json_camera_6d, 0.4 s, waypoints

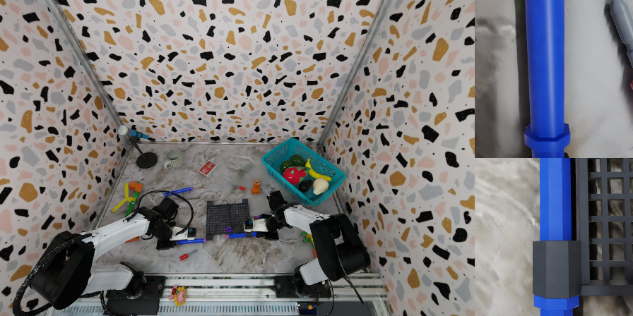R 90 329 869, -50 59 63, -8 -76 65, 16. L -259 353 838, 18 66 73, 9 73 -68, 15. Camera 889, 1 -64 -76
{"right": {"position": [0.090, 0.329, 0.869], "rotation": [-0.862, -0.275, -0.425, -0.078, -0.758, 0.647], "gripper": 0.016}, "left": {"position": [-0.259, 0.353, 0.838], "rotation": [0.979, -0.191, -0.073, 0.092, 0.730, -0.677], "gripper": 0.015}}

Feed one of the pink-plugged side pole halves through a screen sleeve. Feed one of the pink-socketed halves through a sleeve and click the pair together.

{"right": {"position": [0.090, 0.329, 0.869], "rotation": [-0.862, -0.275, -0.426, -0.078, -0.758, 0.647], "gripper": 0.000}, "left": {"position": [-0.243, 0.343, 0.841], "rotation": [0.975, -0.196, -0.100, 0.084, 0.752, -0.654], "gripper": 0.000}}
